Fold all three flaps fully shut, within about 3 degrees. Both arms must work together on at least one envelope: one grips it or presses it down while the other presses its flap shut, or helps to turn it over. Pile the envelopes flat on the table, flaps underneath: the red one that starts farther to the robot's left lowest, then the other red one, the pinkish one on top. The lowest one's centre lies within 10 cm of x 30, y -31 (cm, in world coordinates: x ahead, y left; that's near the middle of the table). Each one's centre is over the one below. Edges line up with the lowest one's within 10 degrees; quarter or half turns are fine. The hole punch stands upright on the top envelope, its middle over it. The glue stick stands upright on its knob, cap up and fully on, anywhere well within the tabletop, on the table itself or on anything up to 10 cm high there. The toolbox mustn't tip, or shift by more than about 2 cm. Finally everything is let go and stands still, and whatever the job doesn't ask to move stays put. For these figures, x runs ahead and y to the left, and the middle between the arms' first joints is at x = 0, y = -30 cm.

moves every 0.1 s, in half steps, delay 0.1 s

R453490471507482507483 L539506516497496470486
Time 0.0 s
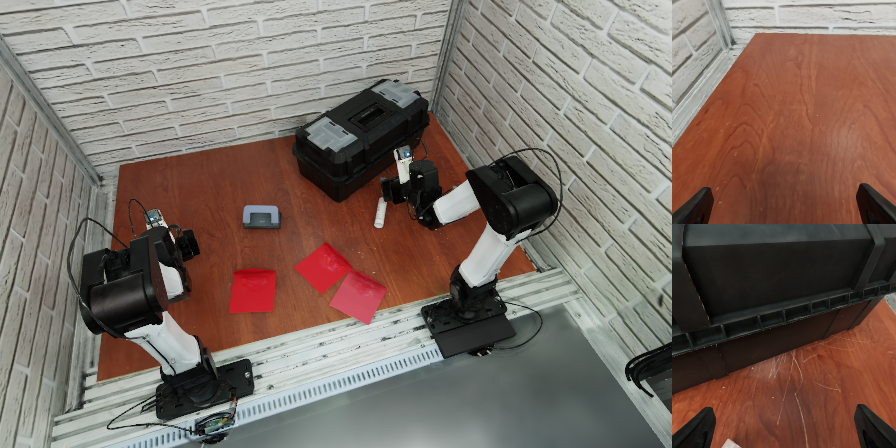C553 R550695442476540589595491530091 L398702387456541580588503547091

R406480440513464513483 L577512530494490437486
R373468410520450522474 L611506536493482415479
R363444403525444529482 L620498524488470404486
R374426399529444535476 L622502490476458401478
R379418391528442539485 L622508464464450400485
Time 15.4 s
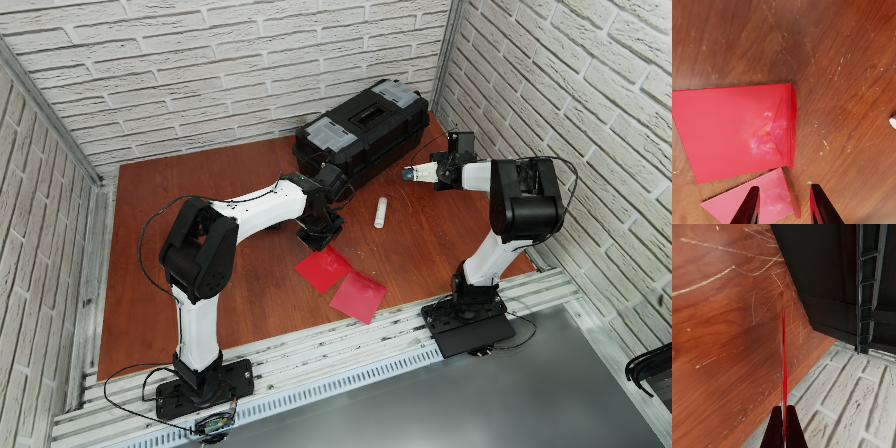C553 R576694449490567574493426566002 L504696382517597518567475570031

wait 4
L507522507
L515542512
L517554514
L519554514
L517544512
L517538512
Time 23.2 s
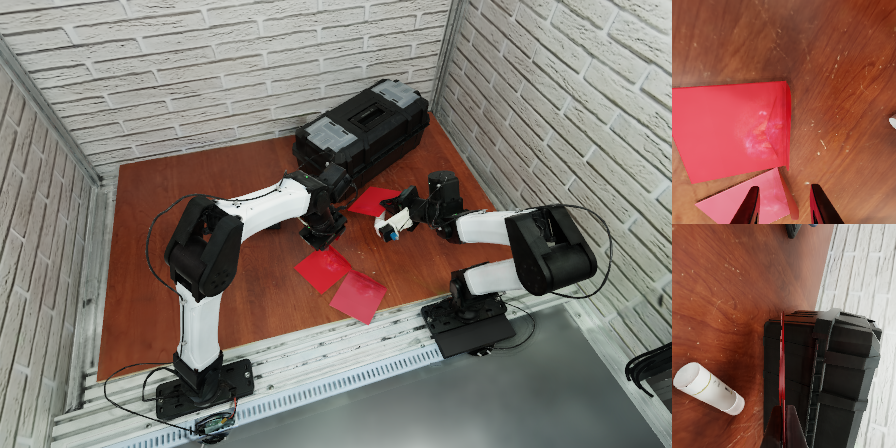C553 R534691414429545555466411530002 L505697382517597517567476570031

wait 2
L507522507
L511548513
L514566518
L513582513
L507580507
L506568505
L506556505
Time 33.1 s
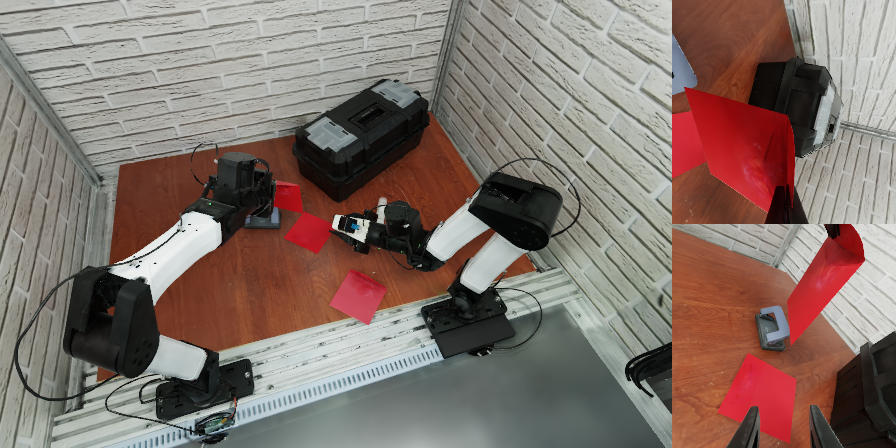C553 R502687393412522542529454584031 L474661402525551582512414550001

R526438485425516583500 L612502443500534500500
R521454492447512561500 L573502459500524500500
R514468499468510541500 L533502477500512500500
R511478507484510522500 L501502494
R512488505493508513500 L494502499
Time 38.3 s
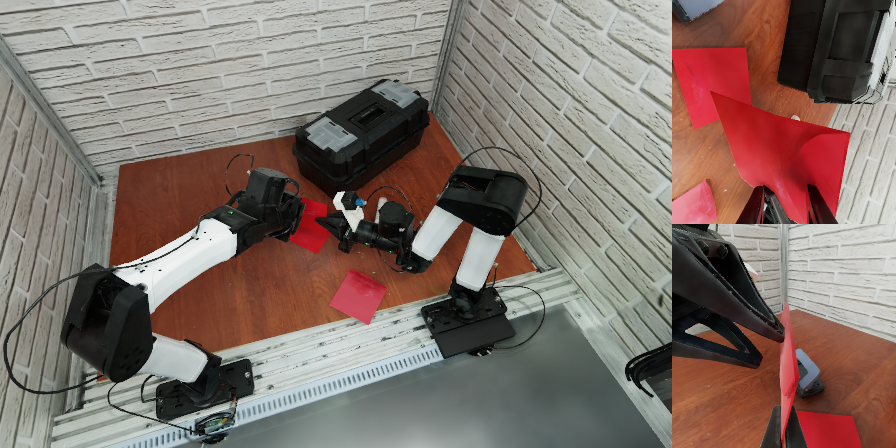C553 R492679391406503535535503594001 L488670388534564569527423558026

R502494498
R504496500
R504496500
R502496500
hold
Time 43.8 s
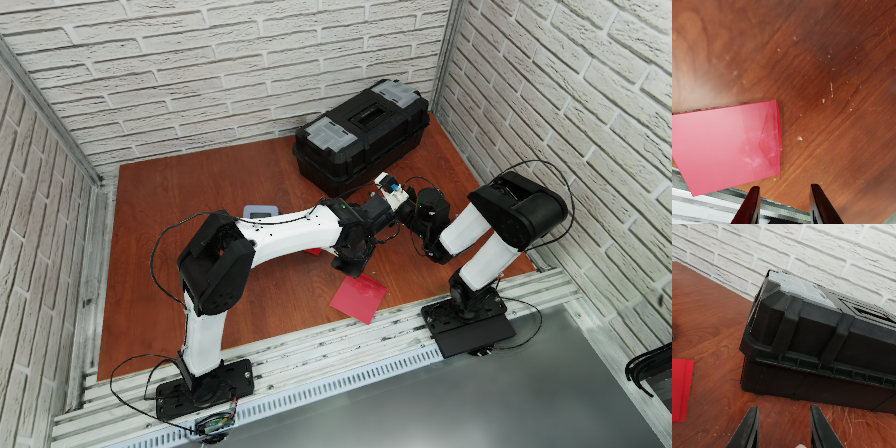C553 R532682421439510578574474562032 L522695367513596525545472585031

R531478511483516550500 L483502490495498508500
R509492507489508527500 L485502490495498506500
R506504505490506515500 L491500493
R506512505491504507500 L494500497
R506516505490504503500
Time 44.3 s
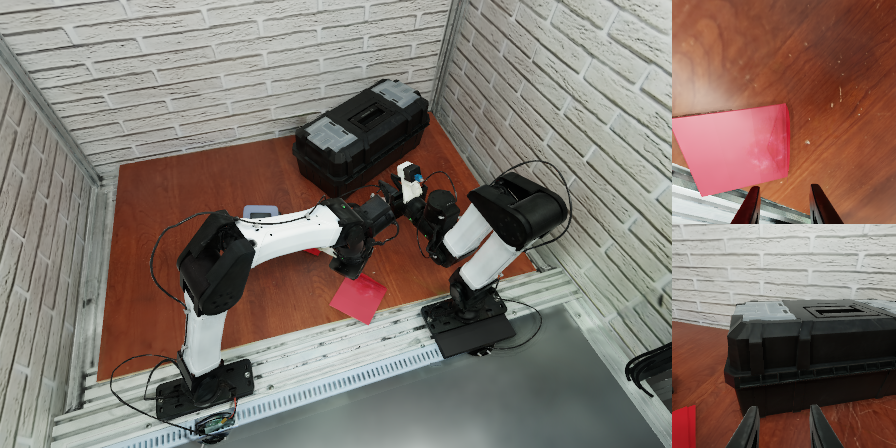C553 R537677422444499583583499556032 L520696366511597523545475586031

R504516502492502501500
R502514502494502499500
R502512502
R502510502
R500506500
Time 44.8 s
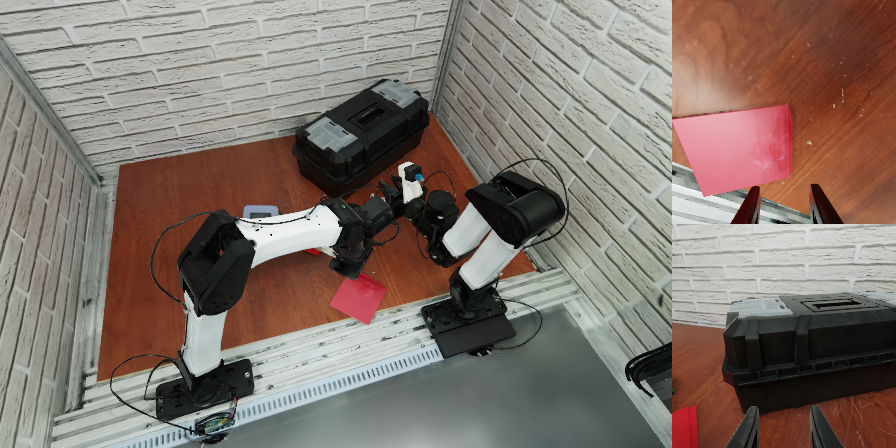C553 R538678423445501584584503555032 L520696366510597522545475586031

R500504500
R498504500
hold
hold
hold
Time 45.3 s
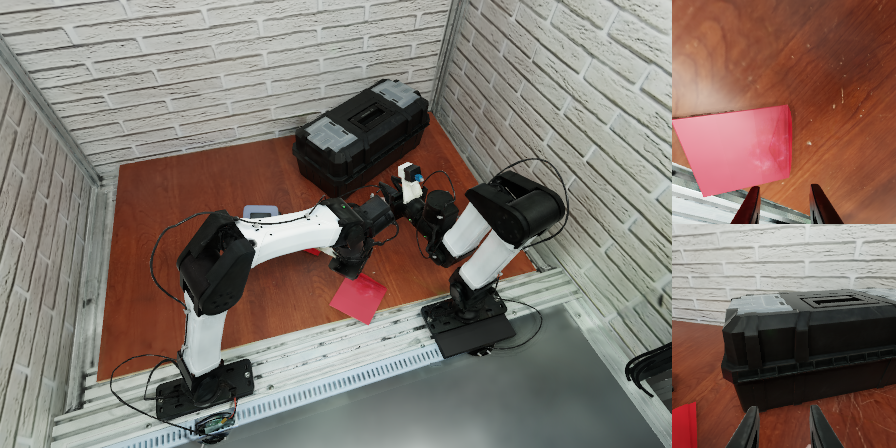C553 R538679423445502584584503555032 L520696366510597522545475586031

hold
L505520507
L511540513500496500500
L514556516
L512574515
L509582513497496506500
L505580511497496506500
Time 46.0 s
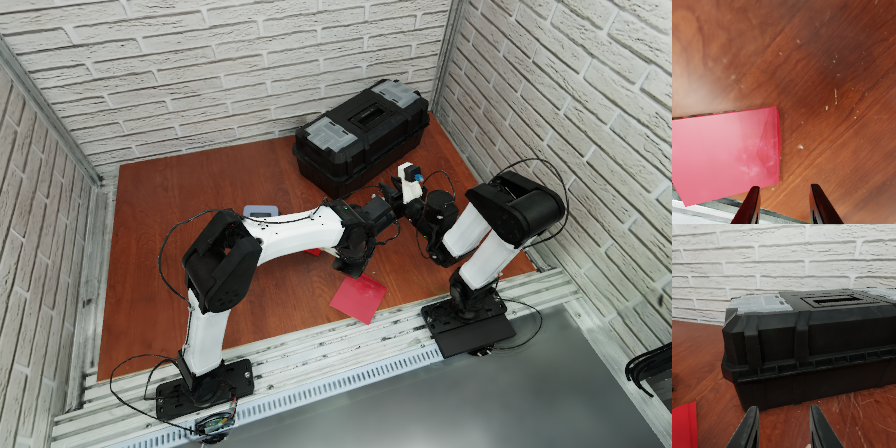C553 R538679423445502584584503555032 L523700369512596524543473586031

L501572508497496506500
L499566506
L497562506
L496560504497498506500
L494552499495500506500
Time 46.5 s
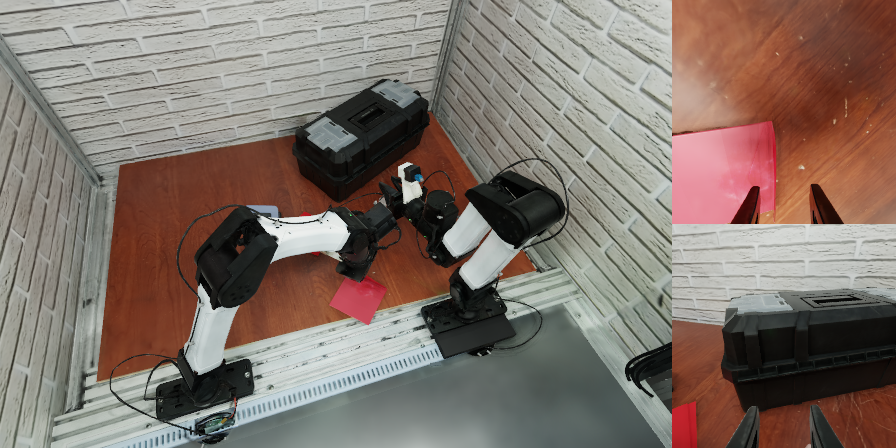C553 R538679423445502584584503554032 L524707371512596524542473586031

L490546497495500506500
L490540495495500506494
L491538493495500508494
L491538491495500508488
L491536491495500508488
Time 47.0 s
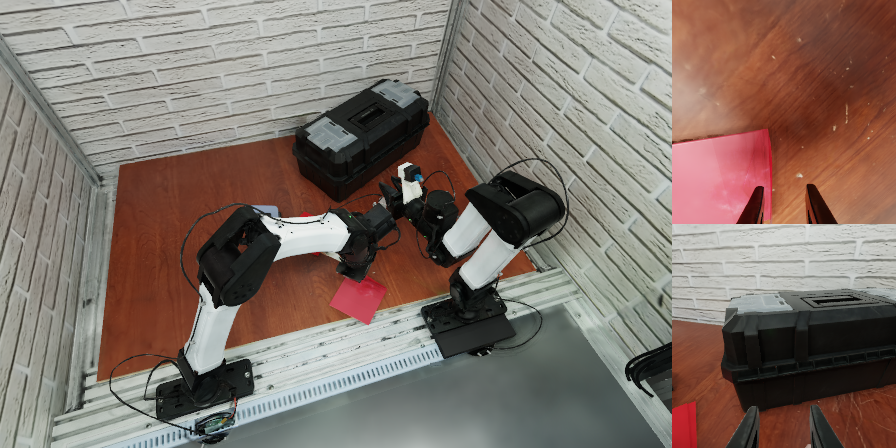C553 R538679423445502584584503554032 L524708372513596525542472587024

L491534491495500508488
L495522493497500506491
L498508498500500502493
L500498500500500500495
hold
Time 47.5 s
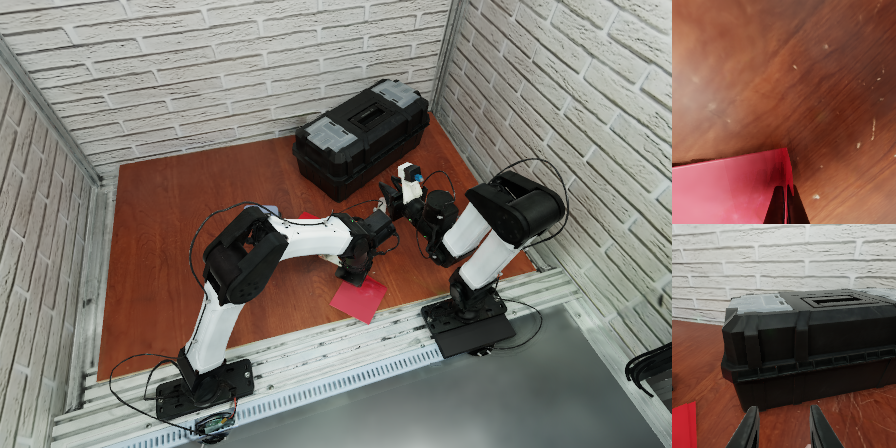C553 R538679423445502584584503554032 L523713371509597522543476587002

hold
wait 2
L500466496502500498500
L499436494505500494500
L494402497509500489500
L493370505514500481500
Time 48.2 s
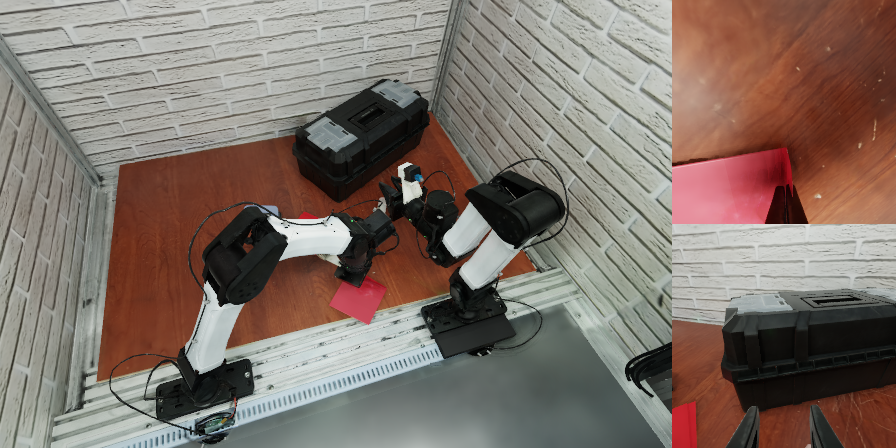C553 R538679423445502584584503554032 L522712370509597522543476587001

R464498474500486500500 L484358520523500474500
R429498448500470500500 L472368533525500472500
R404500422500458500500 L446388553531500471500
R402506414498456500500 L436400574535500469500
R407510408498454498500 L429402583545502468500
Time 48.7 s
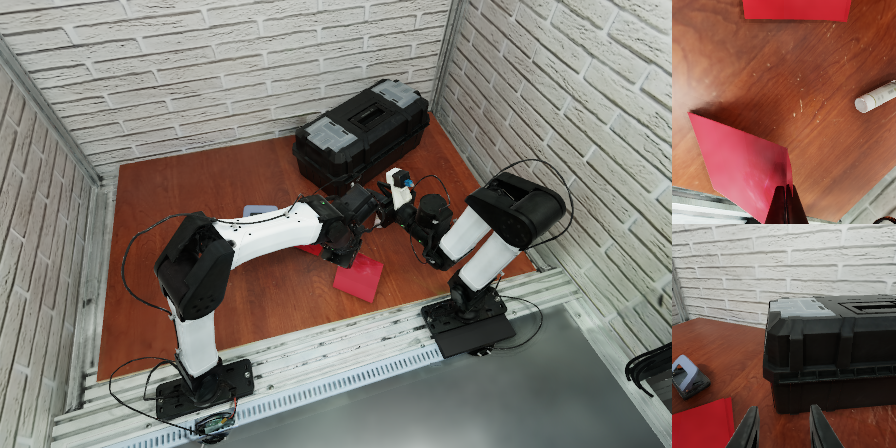C553 R526678414433501574574503567032 L516690375521591535536459584001

R411510404498454498500 L432394590552506465500
R418510399498454498500 L429386585560510466500
R421508393498454498500 L427380583566510469500
R447504426500468498500 L422374574573510475500
R474504463500484498500 L421368566576510480500
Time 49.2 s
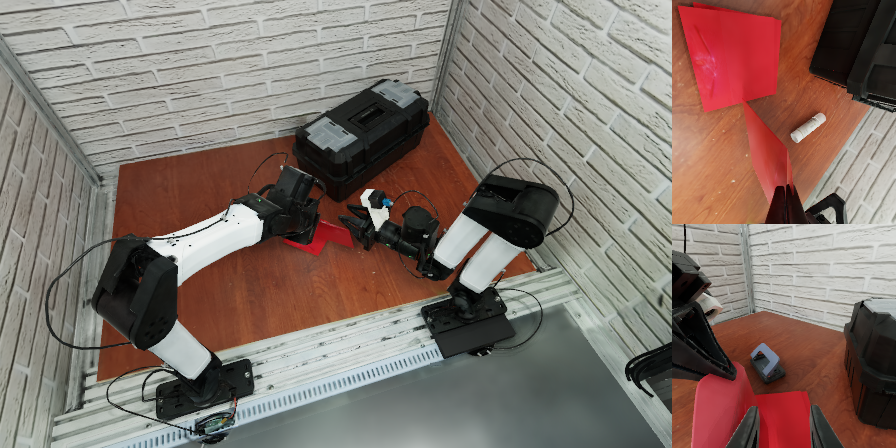C553 R508678395414501551551503586032 L494677388530575558525435571001

R489508485498492498500 L456382558564510482500
R495510491498494498500 L490404539548512487500
R495510491498494498500 L520432522531514491500
R495510491498494498500 L523454508521514492500
R497506494 L519460506517510494500
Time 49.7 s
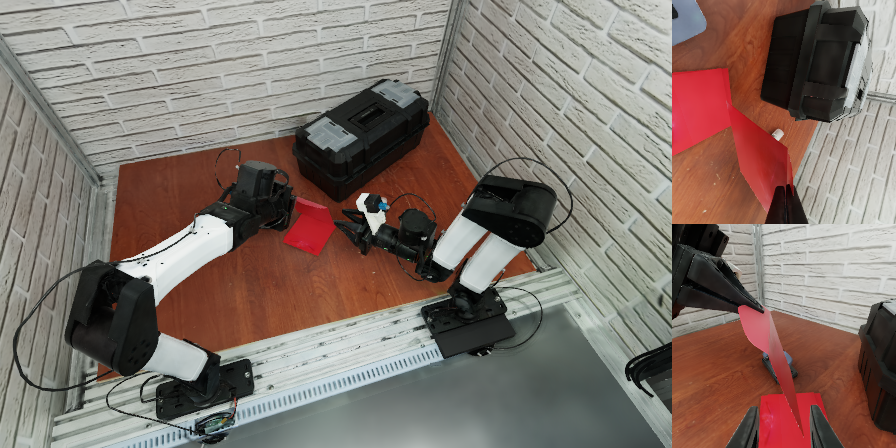C553 R505679392412502547547502588032 L484667395534558574521419554001

R498500496 L518462504517510494500
L514466503515508493500
L510472501511506495500
L506482501506504497500
L504492500
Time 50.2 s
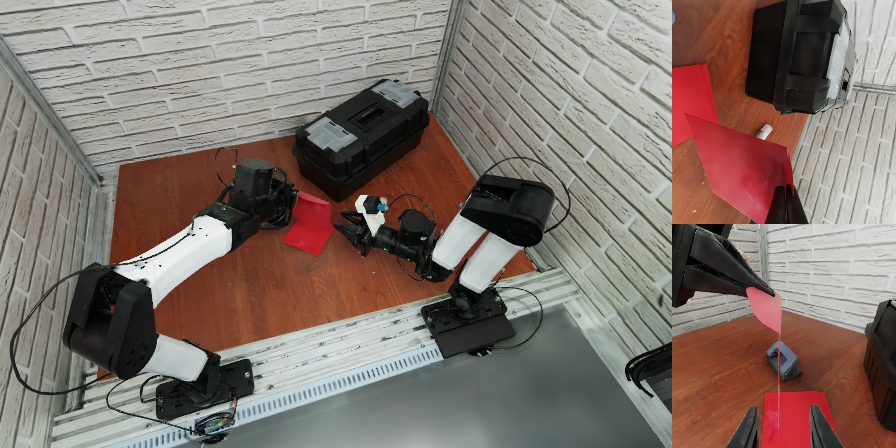C553 R505679391411502545545503589032 L485663396538552577521415548001

hold
hold
hold
R477500510
R452500519
R439498528500502500494
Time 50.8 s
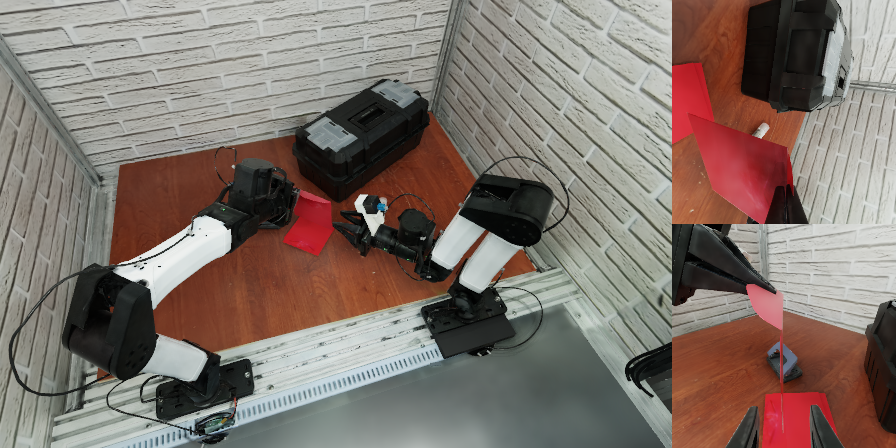C553 R503679392411502545545502589032 L486662396539551577521414547001

R439496524500502500494
R466500517500504500488
R485508511498504498488
R497514506496504496488
R500510504498504498491
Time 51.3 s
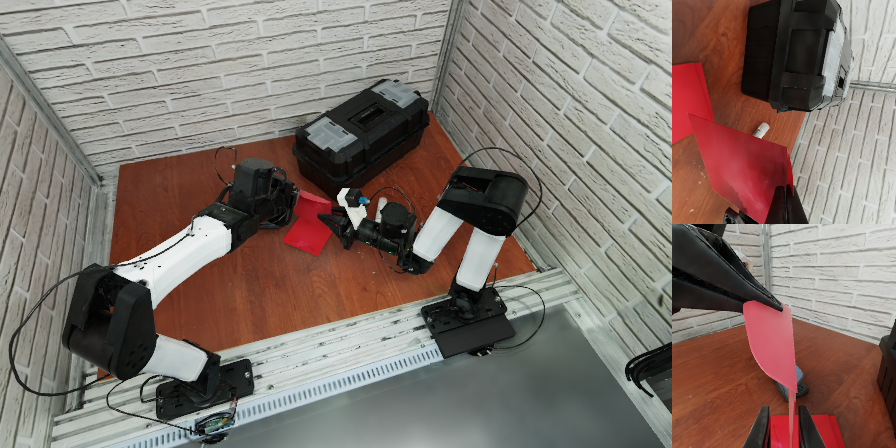C553 R495678395410500544544502590015 L486662396539551577521414546001

R500510504498504498493
R500510504498504496495
R500506504
R498504502
R498504500
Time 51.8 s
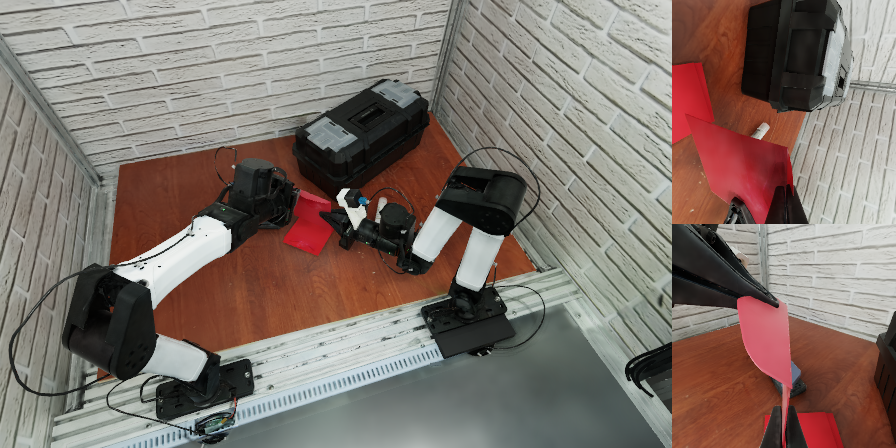C553 R495678395411501545545502589002 L486662396539551577521414547001

R498504500
R505504513498508498500 L500500500500498500527
R512504523498516498500 L500500500500498500527
R512502519500514500500 L497510494494500501517
R509500511500508500500 L491522489489500505500
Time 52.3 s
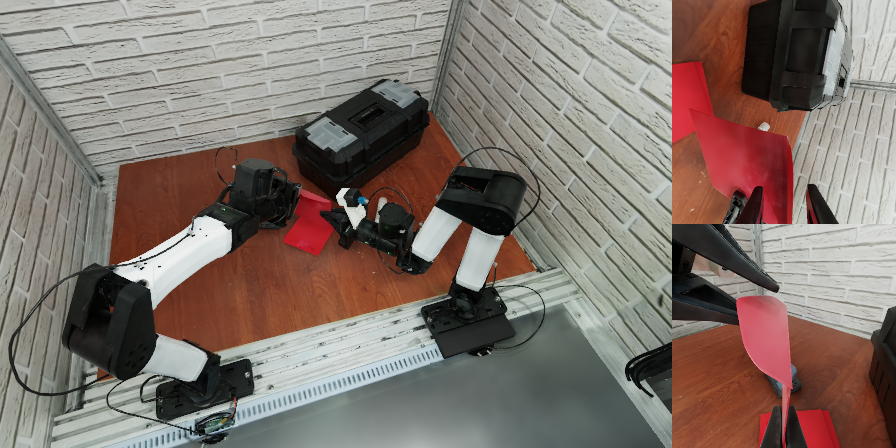C553 R495679397413502549549502587001 L486662396539551577521414547027

R500498498500500502500 L488532483483498506500
R495498489500492502500 L486538478481498508500
R490498481500486502500 L486538476481498508500
R485498472500478502500 L486534478481498508500
R483498466502474502500 L490526483485498507500
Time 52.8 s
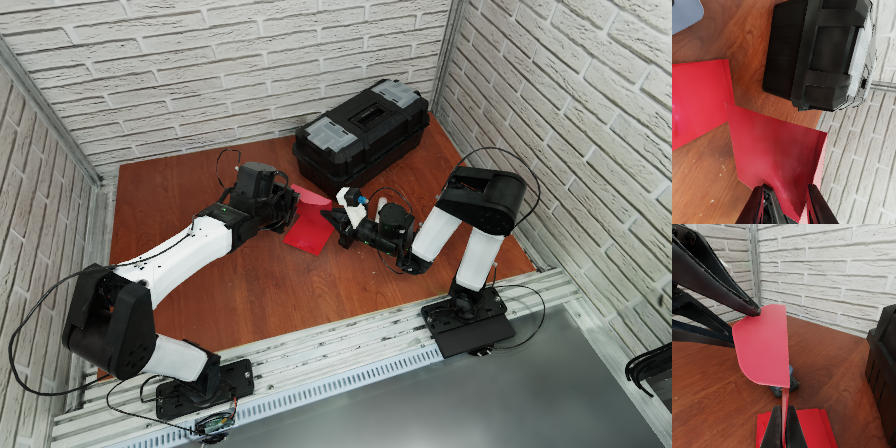C553 R495679397413503549549502587001 L485667393537560571525420554027

R482498462502472502500 L491518489490500503500
R487498471502480502500 L494508495
R492494479502486502500 L496502498
R495492487502490502500
R497492490502492502500
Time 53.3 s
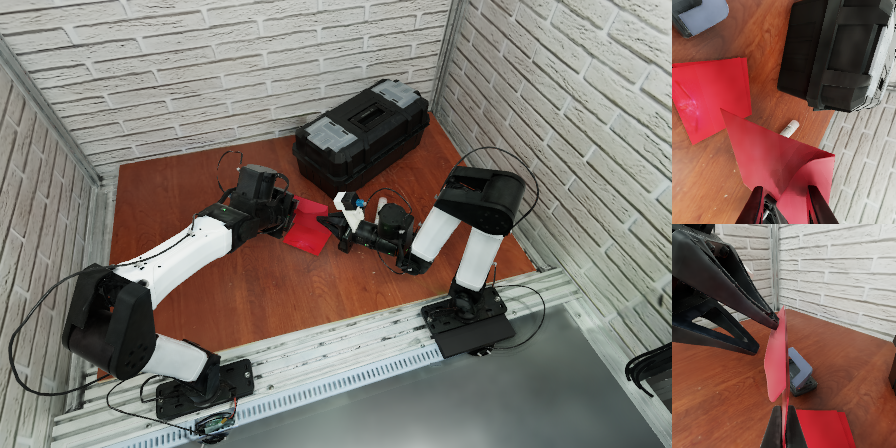C553 R493680393408503540540503592001 L484670391535564568526423558027

R499492492502494502500 L496500502
R499494494
R501492494
R500494496
R500494498
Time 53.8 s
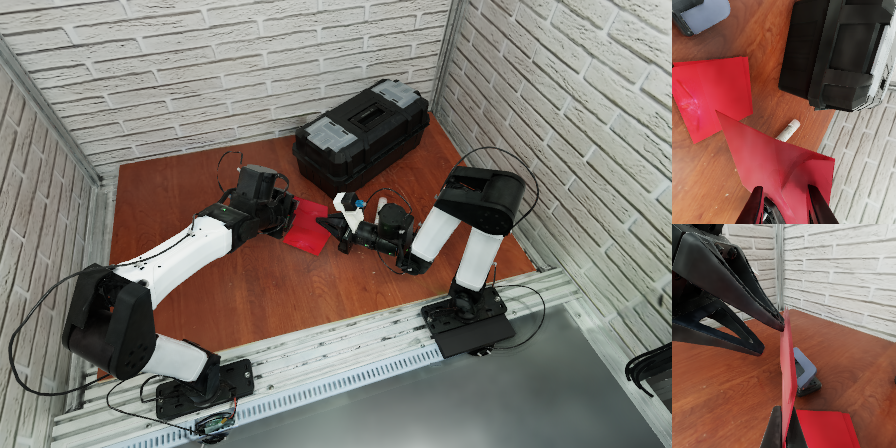C553 R492680392407503537538503593001 L484670391536564568527423559027

R500494498
R502494498
R502494500
R502494500
R500496498
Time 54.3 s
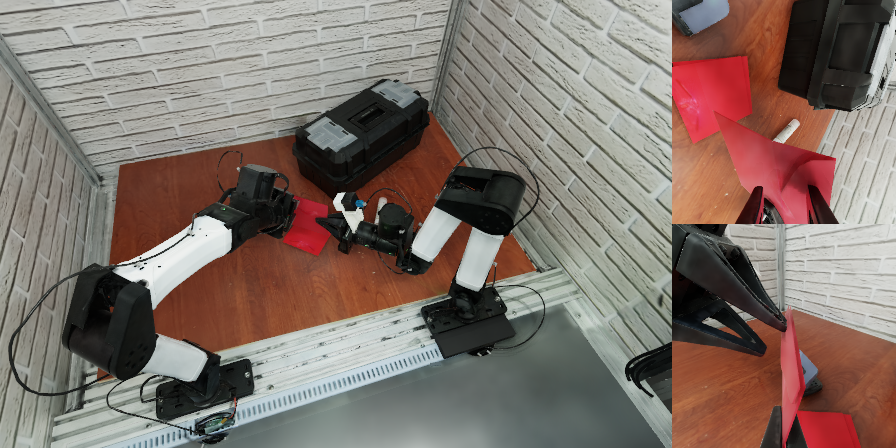C553 R492679391407503537537503593001 L484670391536564568526423558027

hold
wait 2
L487490469
L472480437
R497514512524502482500 L460468416498498502500
R491532525546502463500 L457468409491496505500
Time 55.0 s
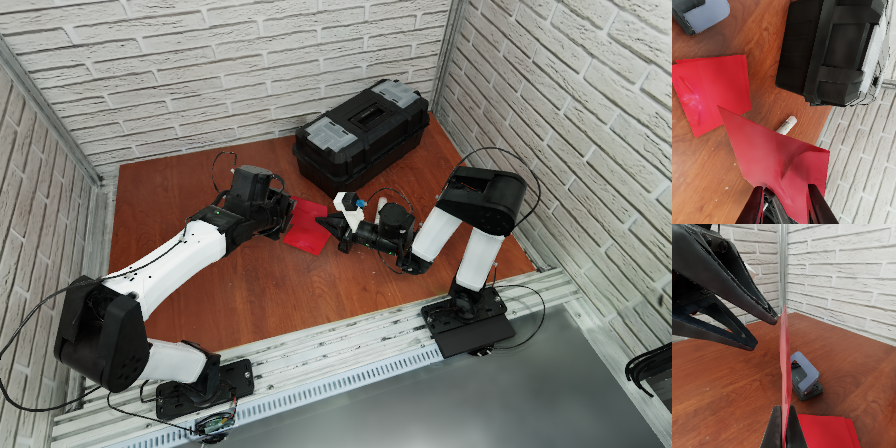C553 R492678391407501536536501593001 L482666386537562569525422557027

R486546535564502446500 L460486440479494508510
R482556540571502435500 L461502466467492513510
R486568539574498427500 L463512512458488514518
R490576539574496421500 L466522541450488513514
R496580540575492419500 L465550565442486512522
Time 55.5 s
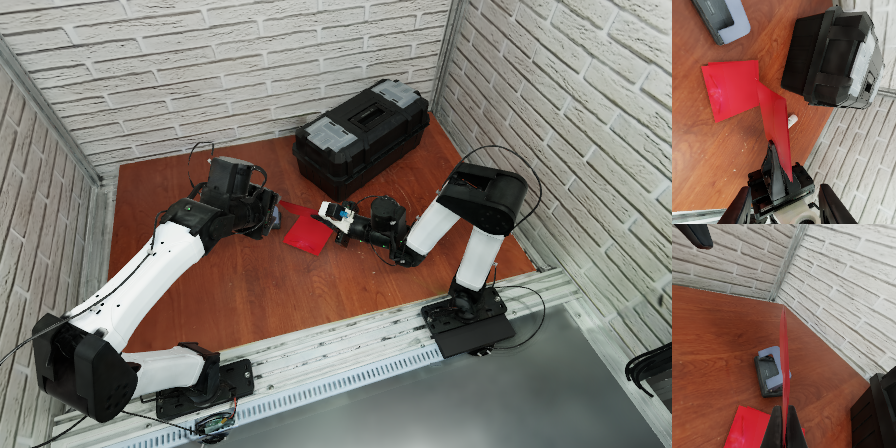C553 R489681396408511538529455584001 L475657382531569566524427565046

R496578536575488419500 L465566571439488510515
R501578532575484419500 L459580570437488508521
R503580530573482419500 L455586566435488503514
R507582529564480422500 L450596557436486501515
R509586527558482426500 L445606549434486499508
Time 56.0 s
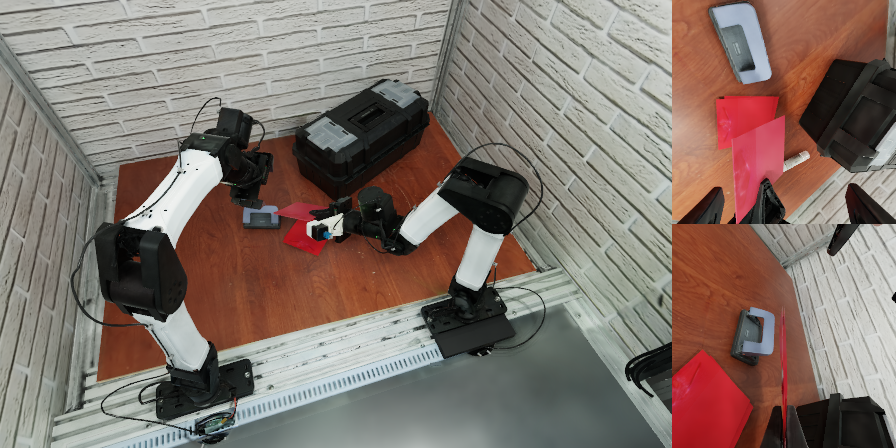C553 R488687402413528541496414551002 L466665405521588543516453587079

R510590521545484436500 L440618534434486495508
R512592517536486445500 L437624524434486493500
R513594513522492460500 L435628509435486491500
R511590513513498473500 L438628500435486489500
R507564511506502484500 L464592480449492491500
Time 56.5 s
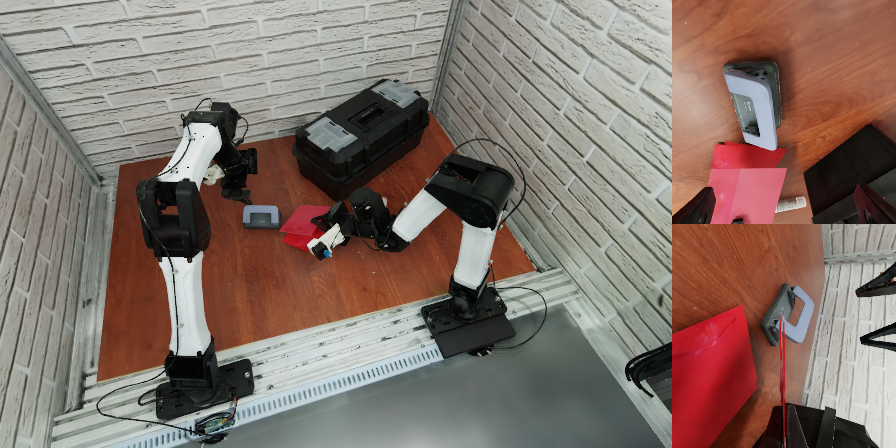C553 R488700404419542540465410525002 L451686422520596517501483598088

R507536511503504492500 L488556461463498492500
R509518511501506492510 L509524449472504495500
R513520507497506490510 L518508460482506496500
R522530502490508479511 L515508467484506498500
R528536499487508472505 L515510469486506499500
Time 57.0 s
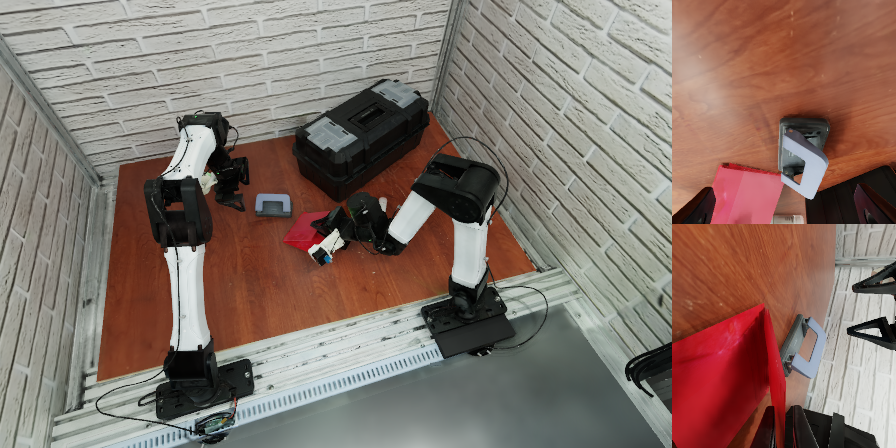C553 R488704404420544540461410522011 L446694422523597505496496600088

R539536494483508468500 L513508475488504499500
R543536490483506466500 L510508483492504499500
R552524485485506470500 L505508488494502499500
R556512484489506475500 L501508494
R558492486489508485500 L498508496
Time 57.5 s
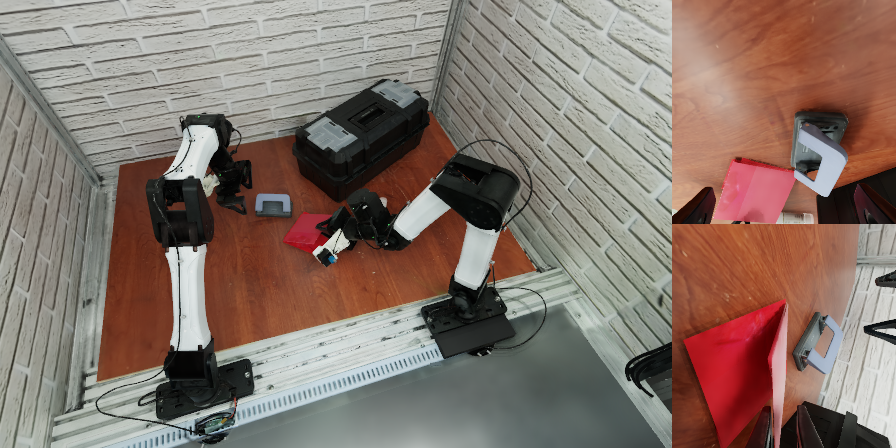C553 R492704402425554538453416526015 L448694419524597500499500600088

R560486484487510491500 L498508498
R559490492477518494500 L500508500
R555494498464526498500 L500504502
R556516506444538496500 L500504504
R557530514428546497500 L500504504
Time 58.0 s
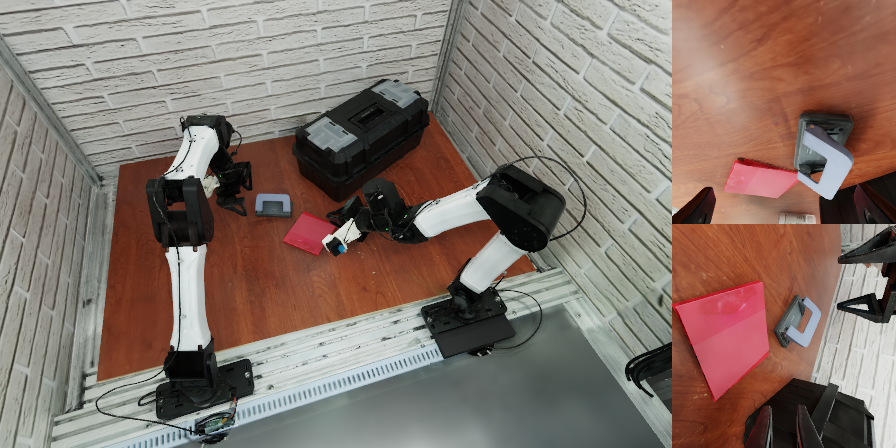C553 R500693403426552542459415533015 L448695418524597499499502600088

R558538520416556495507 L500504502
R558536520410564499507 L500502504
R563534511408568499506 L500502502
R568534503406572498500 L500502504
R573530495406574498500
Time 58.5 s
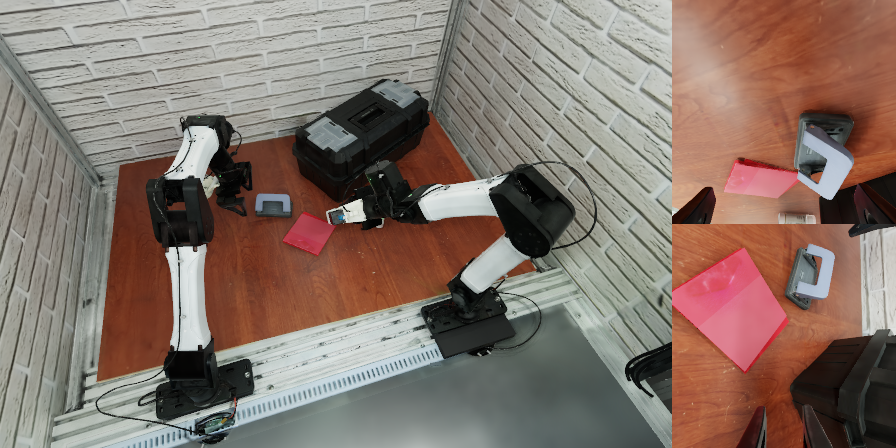C553 R510694410437567540481437575023 L448695418524597499499502600088

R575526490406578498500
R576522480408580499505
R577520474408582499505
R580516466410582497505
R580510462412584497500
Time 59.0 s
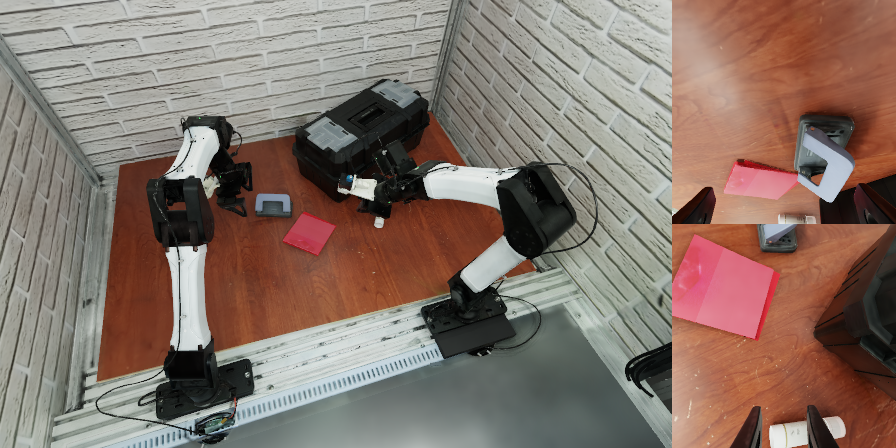C553 R522694413450581532525478594028 L448695418524597498499502600088

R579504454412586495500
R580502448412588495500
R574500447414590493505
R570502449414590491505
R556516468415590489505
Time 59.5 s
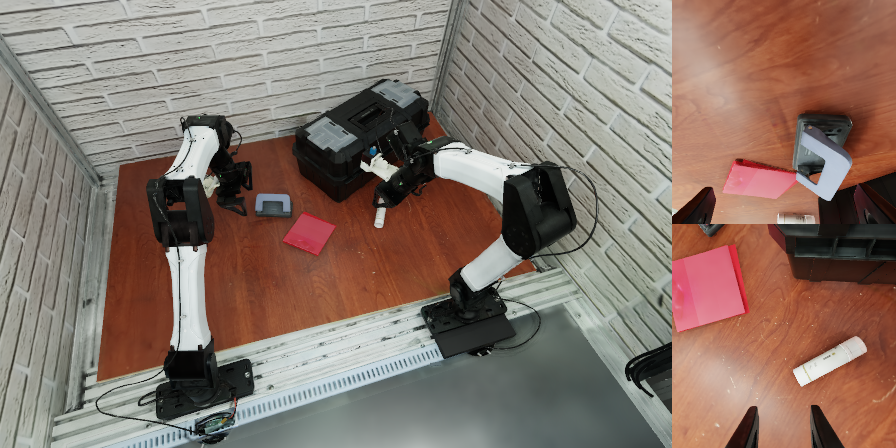C553 R535690411460589520569515571033 L448695419524597499499501600088

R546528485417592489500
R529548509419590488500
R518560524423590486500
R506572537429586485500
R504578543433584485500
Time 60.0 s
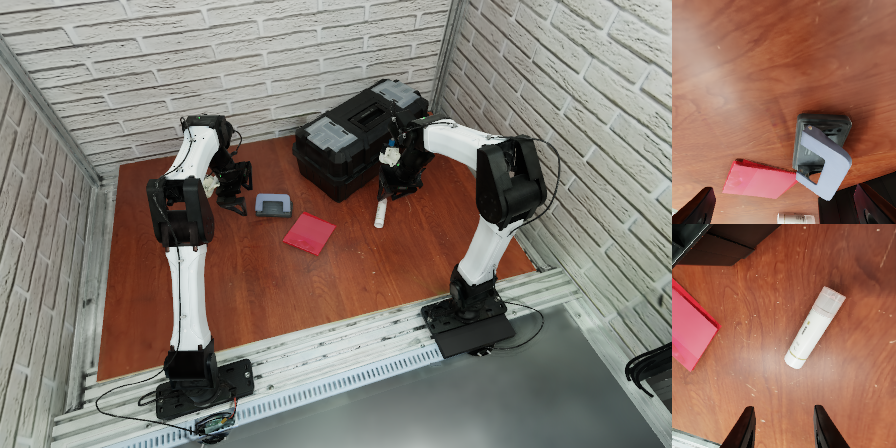C553 R539696416468595502594532516037 L448695419524597499499501600088

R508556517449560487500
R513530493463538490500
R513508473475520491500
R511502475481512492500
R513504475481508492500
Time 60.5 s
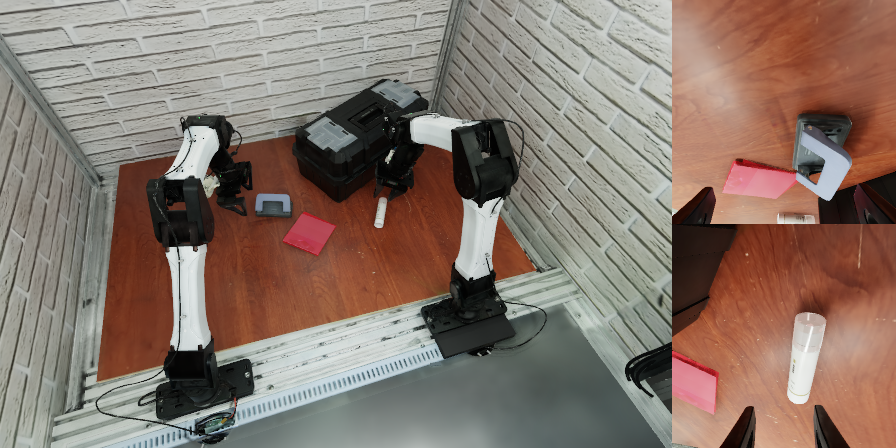C553 R538703423469595494594529484037 L448695419524597499499501600088

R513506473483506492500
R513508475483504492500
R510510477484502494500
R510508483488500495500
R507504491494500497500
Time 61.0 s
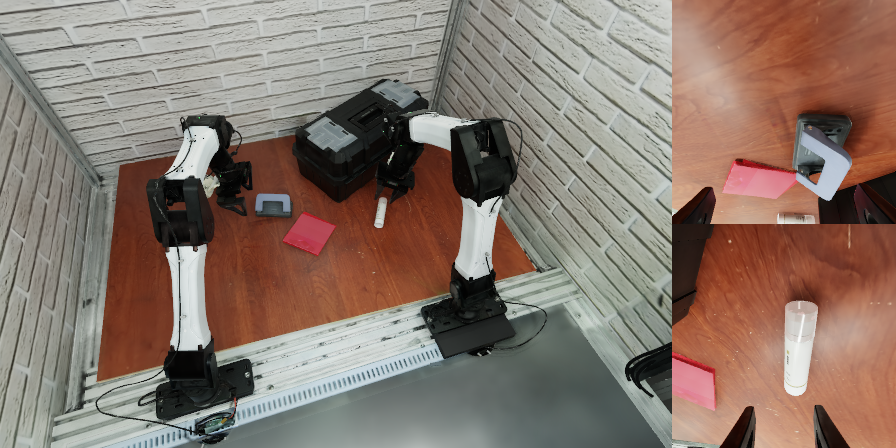C553 R539704420471595489594526479037 L448695419524597499499501600088

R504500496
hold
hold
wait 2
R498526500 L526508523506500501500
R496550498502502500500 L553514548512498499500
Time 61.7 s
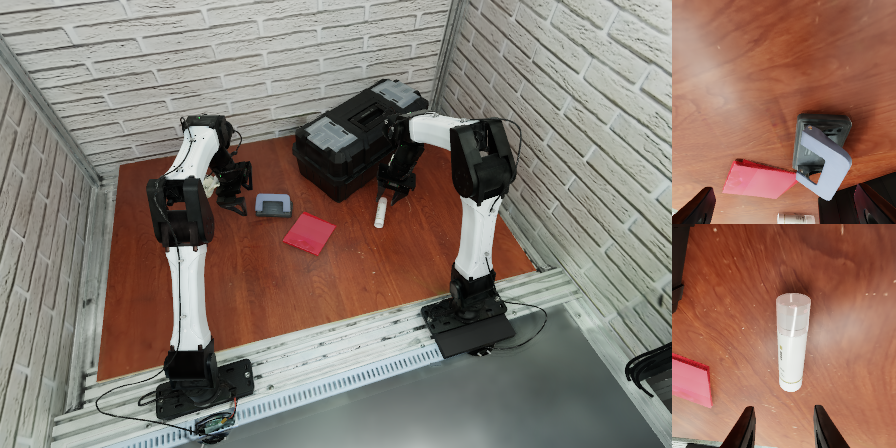C553 R540704419472595487594525478037 L448695419524597499499501600088

R495566493 L567532555514498499500
R493570493 L569544551512496499500
R488558499 L549554535508494499500
R486548503 L529560529506494501500
R484542500 L518562520504494500500
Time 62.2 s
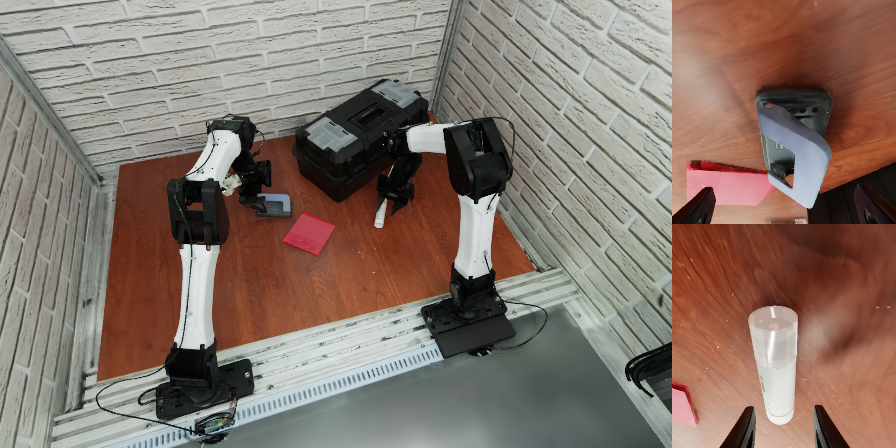C553 R540713418472595486594524476037 L460702427524597505501494600088

R484540496 L513564513502494500500
R489530493 L511558509
R491520493 L513550507
R493514493 L513542507
R495512493 L512540505
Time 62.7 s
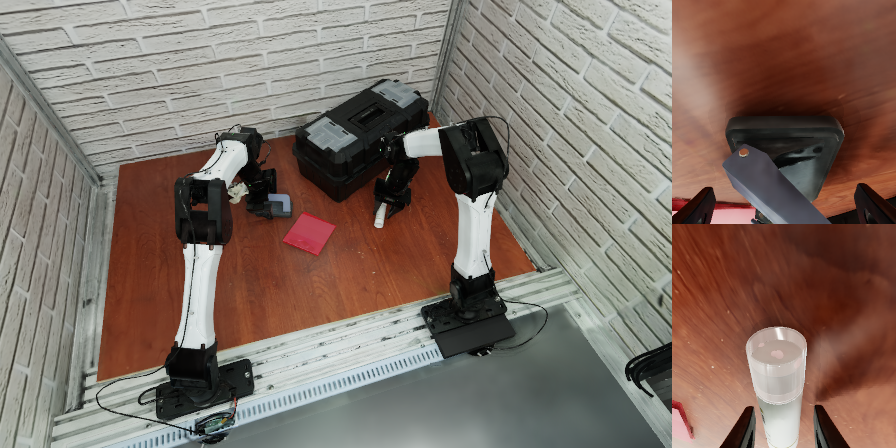C553 R539717419472595488594525476037 L462711429524597507499493600088

R495512491498500500463 L508530503
R495512489498500500463 L504522498
R497512490498500498477 L502514496
R497510490498500498477 L503512494
R497510490498500498477 L503510494
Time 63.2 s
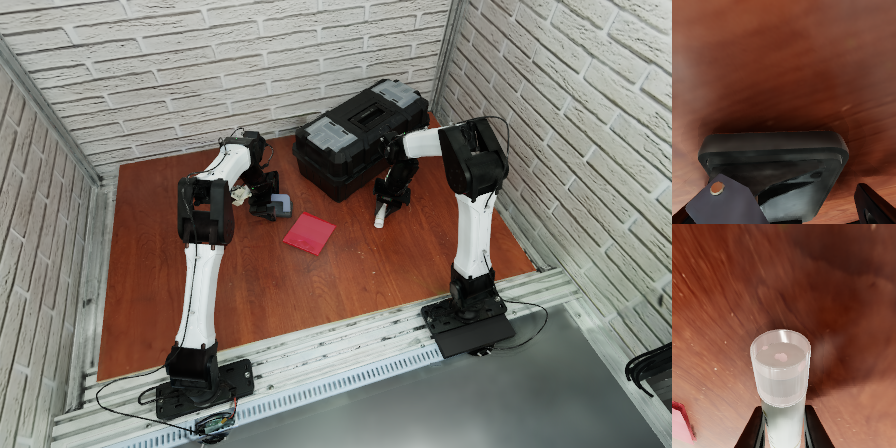C553 R538718419471595488594525476024 L463714430525597508498492600088

R499510490 L503510494
R499510490 L503510494
R501488488 L503510492498500502460
R501466488 L501510492498500502460
R506440483500496498490 L500508500502502502460
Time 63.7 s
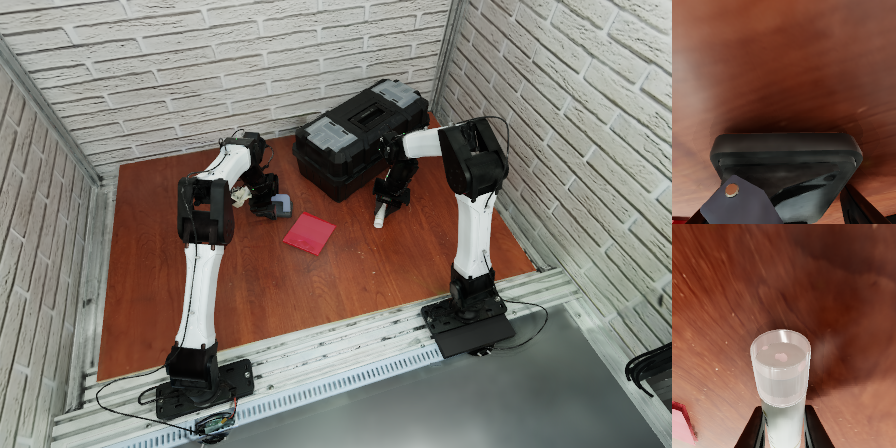C553 R538718419471595488594525476024 L463715429525597506497494600065

R508414481 L500506504502502502460
R514390481517494496490 L500506504502502502460
R520378484529488493490 L500506504502502502460
R519392492544482486490 L500506504
R520414500552478479490 L500506504
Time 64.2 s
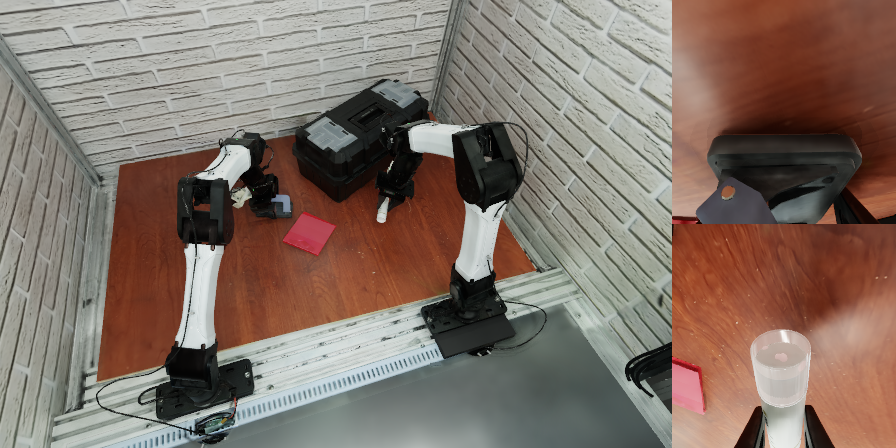C553 R539704416473596494595525480024 L463715428525597506497494600061

R512448521559478474490 L500486504
R503466545565478471490 L500464504
R493470566577482474490 L506442499502504502490
R488464575585484475490 L512422497504508500490
R491450569591490479490 L530414479504518498490
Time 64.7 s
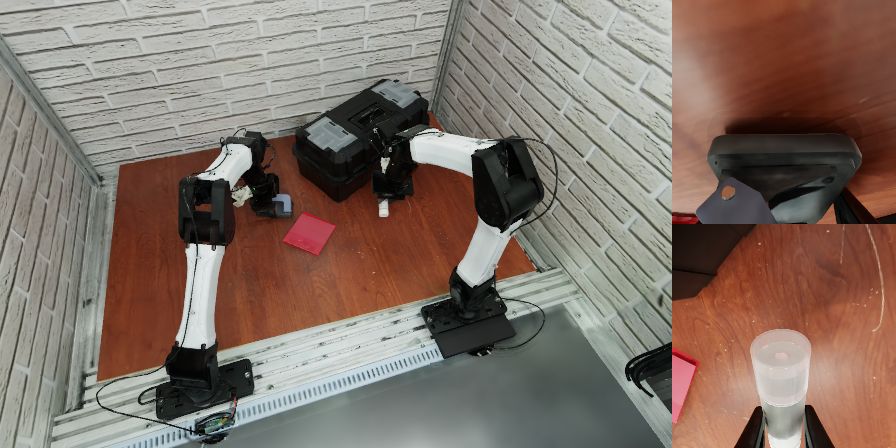C553 R539699416486597520599514502024 L464713428524597506498495600061

R489438567596494484490 L548414463504526498490
R489436567598498488490 L573422435504542498490
R485436571597504492490 L591420415506554497490
R476446580593508497490 L599424400511564493490
R469450585590512503490 L599430400515568491490
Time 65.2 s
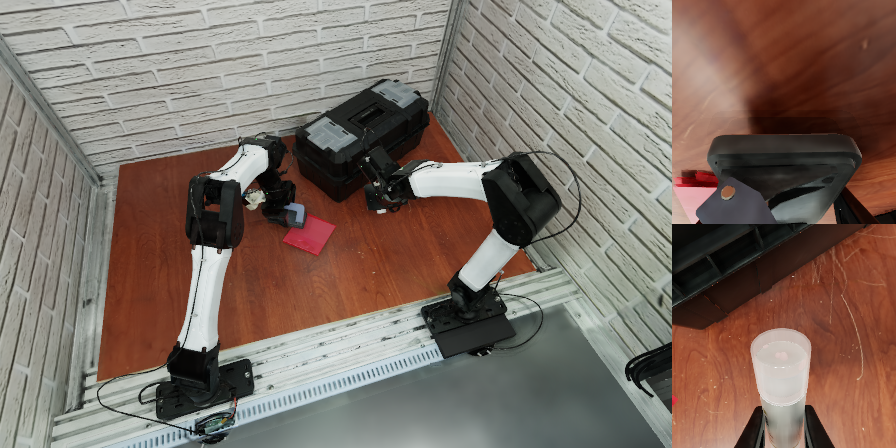C553 R537699422494580560599497515024 L477711415522597495520501598061

R470456579584516507490 L564436440517548490490
R473464568579518510490 L534438485517528490490
R485464549573520514490 L510440519517510488490
R495460534571522517490 L493440525515502489490
R506454519568524521490 L494440521513500491490
